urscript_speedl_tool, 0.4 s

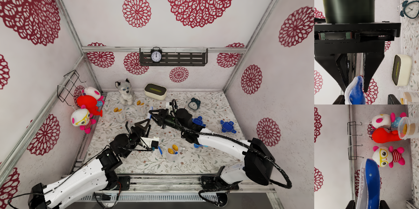R -27 570 409, -88 9 47, 8 100 -5, 23. L -45 583 354, 58 2 82, 5 100 -6, 45. Camera 879, 0 77 64, 100 0 0

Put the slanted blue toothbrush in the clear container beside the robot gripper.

speedl(in_tool([0.000, 0.000, 0.000, 0.00, 0.00, 0.00]), a=5) # right
rq_move(204) # right
speedl(in_tool([0.000, 0.002, 0.000, 0.00, 0.00, 0.01]), a=5) # left
rq_move(132) # left
